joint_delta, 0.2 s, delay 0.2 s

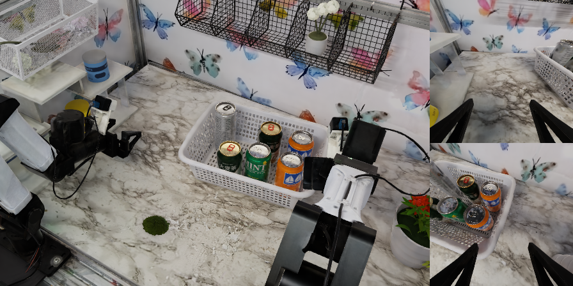R joints 4 89 65 -22 -16 -17, 421 -232 161, 63 33 -70, 46 -89 0, 84. L joints 3 83 11 57 7 0, 352 303 100, 96 -7 -26, -7 -100 4, 93. Camera -229 -328 823, 62 37 -69, 51 -86 0

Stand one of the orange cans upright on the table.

R559644736262487382495
